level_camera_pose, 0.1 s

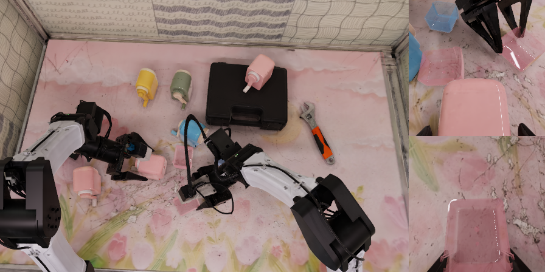R -21 890 156, -61 72 -32, -46 1 89, 54. L -156 850 240, 77 62 -13, -18 1 -98, 77. Camera 911, 0 94 35, 100 0 0
R495722289439572468454501589054 L461713310577562487482501402077

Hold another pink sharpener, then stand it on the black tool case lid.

R495722289439572468454501589013 L461713310577562487482501402072
